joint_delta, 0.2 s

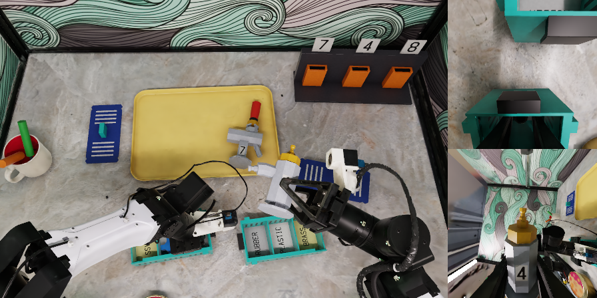R joints 22 43 20 33 -40 93, 215 -101 306, 47 87 13, 13 8 -99, 40. L joints -45 96 51 -33 9 34, 201 61 25, 3 -26 -96, -99 -15 1, 32. Camera 3 2 901, 43 -1 -90, 0 -100 0

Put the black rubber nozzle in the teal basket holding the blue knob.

R541456453482566373460 L501454560390499501501
